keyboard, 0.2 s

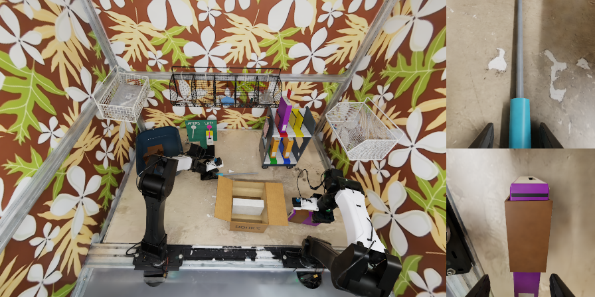R 388 770 269, -3 100 -2, 20 3 98, 52. L -28 867 524, 75 66 7, 9 0 -100, 40. Camera 880, 1 77 63, 100 -1 0

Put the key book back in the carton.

R> f6 s1 L> x1
